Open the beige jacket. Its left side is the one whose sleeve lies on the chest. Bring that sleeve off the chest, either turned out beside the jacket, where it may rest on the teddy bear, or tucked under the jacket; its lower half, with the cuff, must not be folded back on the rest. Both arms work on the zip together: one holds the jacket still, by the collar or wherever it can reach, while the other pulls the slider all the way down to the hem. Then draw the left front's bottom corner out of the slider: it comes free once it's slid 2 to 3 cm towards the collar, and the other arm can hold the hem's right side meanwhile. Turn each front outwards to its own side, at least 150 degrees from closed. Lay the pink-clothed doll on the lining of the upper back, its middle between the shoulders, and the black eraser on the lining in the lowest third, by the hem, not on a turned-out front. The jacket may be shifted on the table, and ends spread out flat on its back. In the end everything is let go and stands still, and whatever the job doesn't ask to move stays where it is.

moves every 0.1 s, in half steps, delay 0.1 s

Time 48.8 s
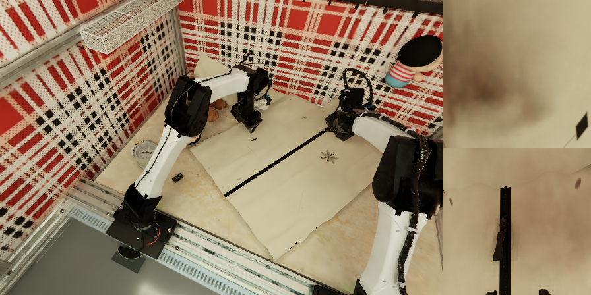C553 R612658394533575557554535423029 L524666402509599507558500419069

R497494503
R499494503
R497494503 L497502497
R497494503
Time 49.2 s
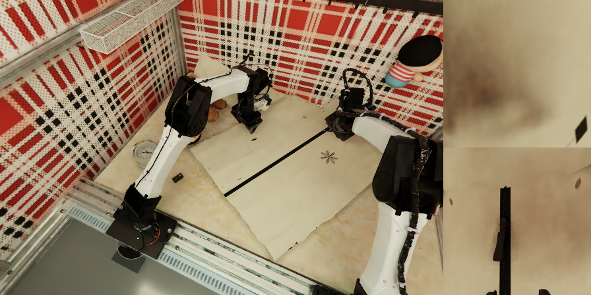C553 R612658394533575557554535423029 L524667402510599507558500419069

R497494503
R499494503
R499494503
R499496503
R499496503
R498496501
R500496500
R500496500
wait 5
L499510498
L499522498
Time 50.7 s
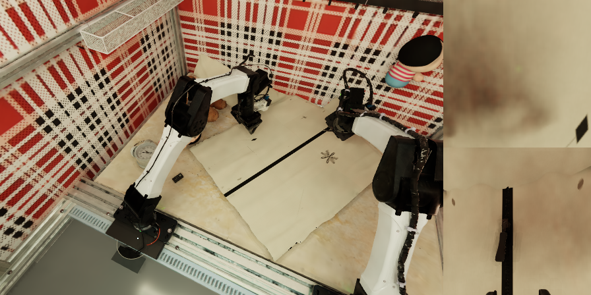C553 R612658394533575557554535423029 L524667401509599506558500419069

L500526500
L504514505
L506510508505500496500
L502514505
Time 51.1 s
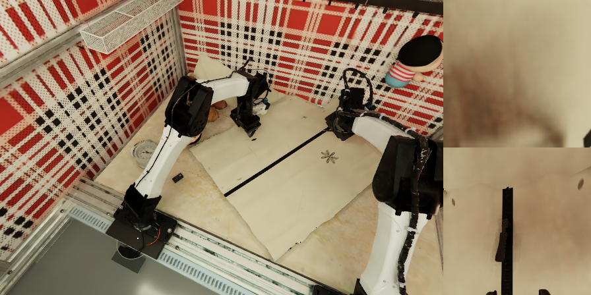C553 R612658394533575557554535423029 L523671401509599506558500419069

L502514504
L504510505
L507510506
R501496502 L504508505
